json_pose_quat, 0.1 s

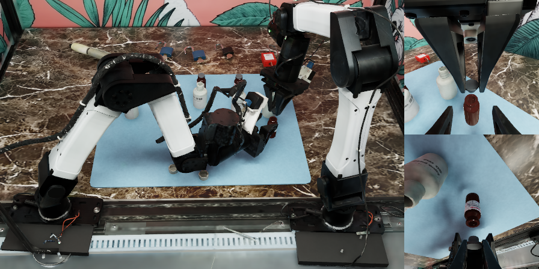R 256 -184 97, -19 17 -97, -71 -71 2, 17. L 232 -162 71, 70 -69 -16, -70 -71 -1, 47. Camera -576 -33 862, 69 2 -72, 3 -100 0
{"right": {"position": [0.256, -0.184, 0.097], "rotation": [0.042, -0.916, 0.379, 0.122], "gripper": 0.017}, "left": {"position": [0.232, -0.162, 0.071], "rotation": [0.244, 0.703, -0.291, 0.601], "gripper": 0.047}}

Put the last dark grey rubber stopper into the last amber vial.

{"right": {"position": [0.256, -0.182, 0.085], "rotation": [0.044, -0.917, 0.378, 0.119], "gripper": 0.000}, "left": {"position": [0.243, -0.171, 0.043], "rotation": [0.242, 0.705, -0.296, 0.598], "gripper": 0.048}}
